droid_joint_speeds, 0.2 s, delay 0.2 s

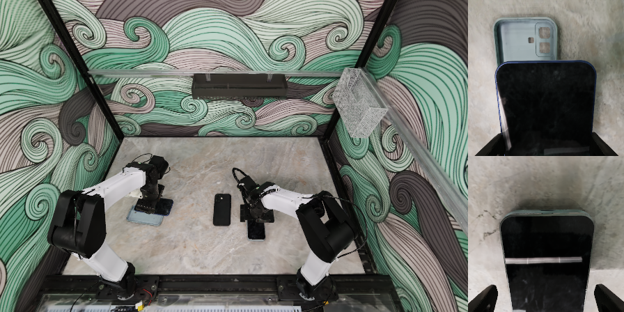R joints 35 97 54 -42 4 36, 247 -143 31, 12 0 -99, -2 -100 0, 86. L joints -13 95 63 -58 -14 -95, 287 279 79, 7 24 -97, 99 -16 3, 71. Camera -137 -51 883, 65 0 -76, 0 -100 0

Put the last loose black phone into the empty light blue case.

[0.00, 0.00, 0.00, 0.00, 0.00, 0.00, 0.07, -0.01, 0.02, 0.02, -0.03, 0.01, -0.02, 0.40]
